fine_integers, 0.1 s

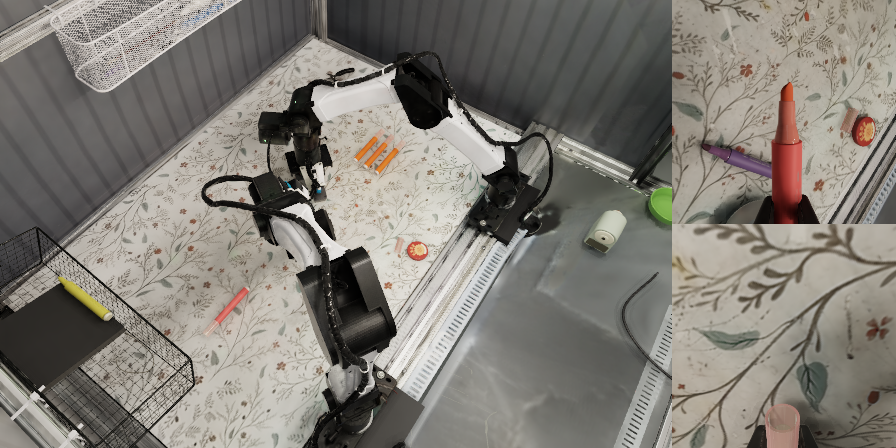R 401 -85 19, -2 -2 -100, 63 78 -3, 14. L 235 75 121, -10 -56 -82, -60 -62 50, 14. Camera -95 497 998, 32 -44 -84, -81 -59 0
40058,-8475,1918,-10362,-29474,381,1371,23466,7535,12123,23919,-8445,1312,1384

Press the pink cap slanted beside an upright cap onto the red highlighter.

40718,-8579,7466,-10515,-29830,-540,0,25338,5763,12036,23890,-8479,1347,0
